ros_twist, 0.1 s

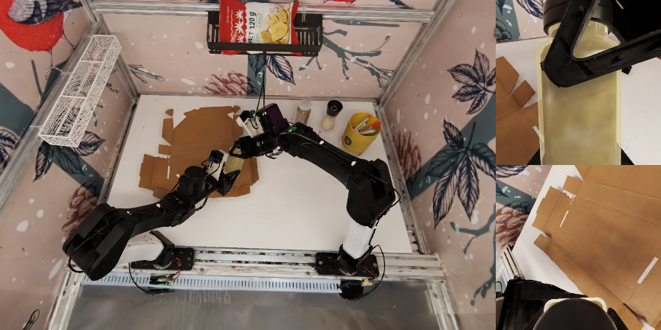R 316 71 182, 10 75 -66, 52 -60 -60, 45. L 277 87 132, 71 -65 -29, -62 -76 18, 44. Camera -160 29 929, 50 1 -87, 3 -100 1

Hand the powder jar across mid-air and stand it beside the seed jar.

right_twist: {linear: {x: -0.009, y: 0.008, z: -0.021}, angular: {x: -0.03, y: 0.04, z: 0.02}}
right_gripper: {position: 0.000}
left_twist: {linear: {x: 0.009, y: -0.007, z: 0.037}, angular: {x: -0.07, y: -0.12, z: 0.00}}
left_gripper: {position: 0.084}
